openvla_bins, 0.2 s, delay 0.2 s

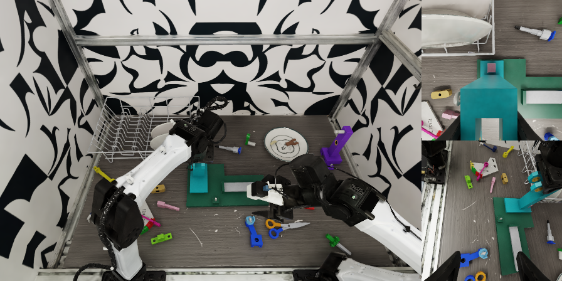R 129 167 668, -71 25 66, 8 -90 42, 64. L -44 54 837, -3 24 97, 100 -1 4, 46. Camera 887, 1 -63 -78

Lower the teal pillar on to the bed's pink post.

128 128 128 128 128 128 181 127 131 130 126 128 128 90
